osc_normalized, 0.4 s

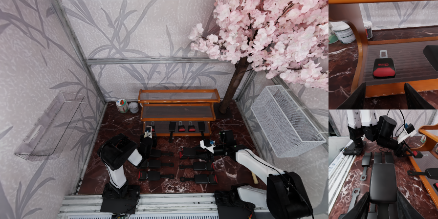R 195 -99 146, -1 94 -34, 100 1 -1, 45. L 346 183 56, 93 -3 -36, -4 -100 -2, 61. Camera -125 51 905, 63 5 -77, 6 -100 -1

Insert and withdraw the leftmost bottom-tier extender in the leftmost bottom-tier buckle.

[0.000, 0.000, 0.000, 0.000, 0.000, 0.000, 1.00, 0.172, 0.005, -0.119, 0.010, 0.022, 0.017, -0.31]
